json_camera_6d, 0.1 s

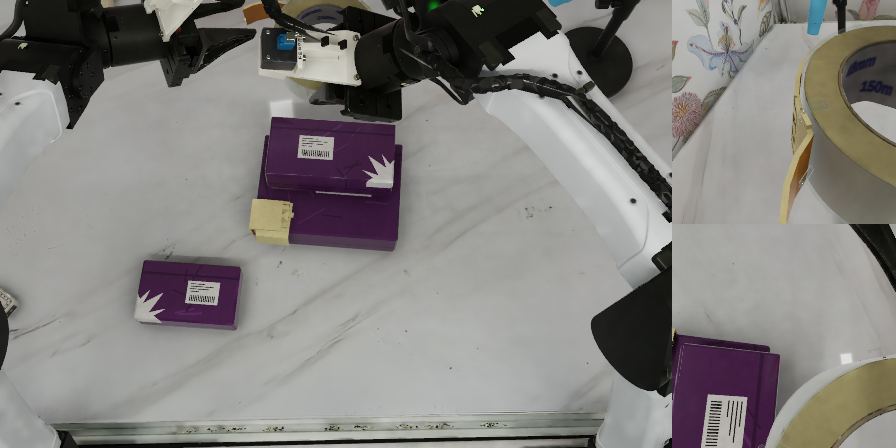R -16 -145 726, -59 7 80, -1 -100 8, 26. L -105 -220 753, 86 -25 44, 34 93 -13, 35. Camera 851, 0 -35 -94
{"right": {"position": [-0.016, -0.145, 0.726], "rotation": [-0.808, -0.042, -0.588, -0.009, -0.996, 0.084], "gripper": 0.026}, "left": {"position": [-0.105, -0.220, 0.753], "rotation": [0.375, -0.257, -0.891, 0.336, 0.933, -0.128], "gripper": 0.035}}

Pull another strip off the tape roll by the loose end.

{"right": {"position": [-0.016, -0.145, 0.726], "rotation": [-0.809, -0.044, -0.587, -0.008, -0.996, 0.085], "gripper": 0.000}, "left": {"position": [-0.096, -0.224, 0.754], "rotation": [0.368, -0.249, -0.896, 0.339, 0.933, -0.120], "gripper": 0.034}}
